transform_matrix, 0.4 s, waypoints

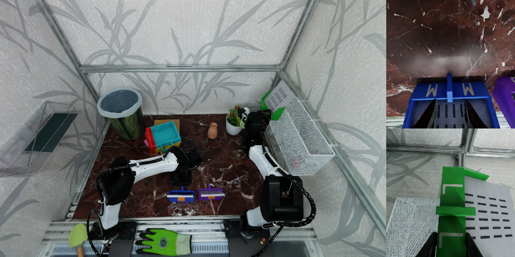R 439 -426 327, 72 -70 -4, 6 0 100, 32. L 191 -5 63, -10 -1 -99, -3 -100 1, 33. Camera -116 -58 893, 64 -1 -77, -1 -100 0
right matrix: 0.694 0.055 0.718 0.439 0.719 -0.002 -0.695 -0.426 -0.037 0.998 -0.041 0.327; gripper: 0.032
left matrix: 0.994 -0.034 -0.103 0.191 -0.035 -0.999 -0.007 -0.005 -0.103 0.011 -0.995 0.063; gripper: 0.033

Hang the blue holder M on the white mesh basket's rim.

right matrix: 0.710 0.005 0.704 0.446 0.704 -0.002 -0.710 -0.430 -0.002 1.000 -0.005 0.341; gripper: 0.018
left matrix: 0.995 -0.030 -0.098 0.191 -0.030 -1.000 0.002 -0.004 -0.098 0.001 -0.995 0.060; gripper: 0.034
